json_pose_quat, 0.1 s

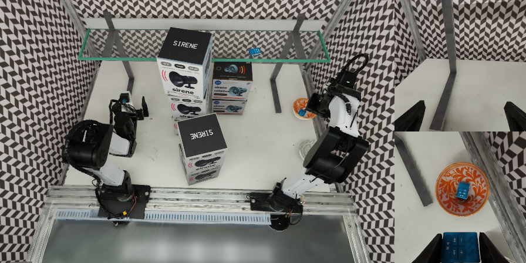R 362 -448 148, 43 -7 -90, -37 -92 -10, 40. L 370 319 128, 98 15 -10, 15 -99 -3, 94. Camera -172 3 919, 46 3 -89, 6 -100 0
{"right": {"position": [0.362, -0.448, 0.148], "rotation": [0.007, -0.956, 0.195, -0.221], "gripper": 0.040}, "left": {"position": [0.370, 0.319, 0.128], "rotation": [0.061, -0.739, -0.046, -0.670], "gripper": 0.094}}

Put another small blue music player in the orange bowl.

{"right": {"position": [0.400, -0.457, 0.128], "rotation": [-0.042, -0.943, 0.180, -0.276], "gripper": 0.036}}
